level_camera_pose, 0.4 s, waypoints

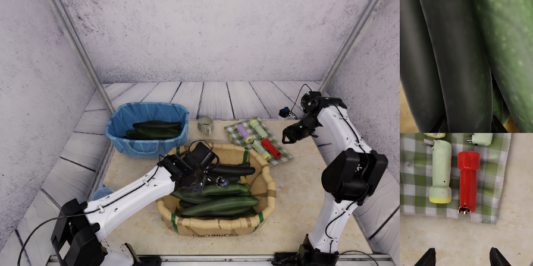R 393 627 517, -12 97 22, 89 1 45, 48. L -2 636 339, 21 88 43, -24 48 -85, 34. Camera 803, 0 75 66, 100 1 0
R598657379488597522589501545048 L499659335521588543476548415034

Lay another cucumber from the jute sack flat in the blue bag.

R598657379488597522590501544048 L500644333521588542476546414027
